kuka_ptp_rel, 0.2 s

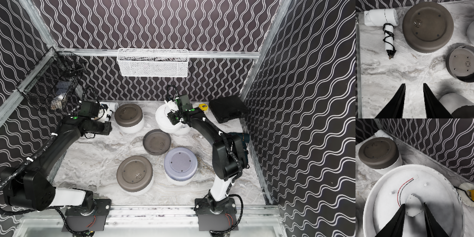R joints 24 99 80 -27 -9 -12, 429 -88 184, 57 42 -71, 62 -78 4, 35. L joints -9 78 67 -48 0 -1, 337 251 182, 50 -7 -86, -13 -99 0, 34. Camera -153 -94 885, 62 -3 -78, -1 -100 3

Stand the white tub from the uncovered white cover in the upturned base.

R: PTP_REL {A1 6.24, A2 -1.65, A3 -1.59, A4 -0.96, A5 3.07, A6 3.74}
R: GRIP(21.6)
L: PTP_REL {A1 -0.03, A2 -0.04, A3 0.05, A4 -0.02, A5 -0.02, A6 -0.04}
L: GRIP(34.0)
